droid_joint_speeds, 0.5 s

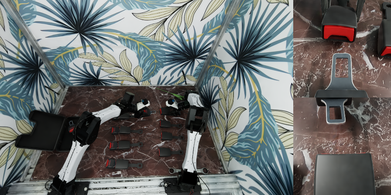R joints -14 148 123 -82 -53 -114, 459 -278 38, 1 82 -57, 100 0 1, 49. L joints -33 142 108 -9 42 31, 445 -126 55, 6 -86 -51, -99 -9 4, 53. Camera -74 -72 894, 61 -6 -79, -4 -100 4

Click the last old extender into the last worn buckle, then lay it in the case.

[0.01, 0.01, -0.04, 0.06, 0.00, 0.02, 0.86, 0.02, -0.58, -0.76, 0.28, -0.43, -0.45, 0.87]
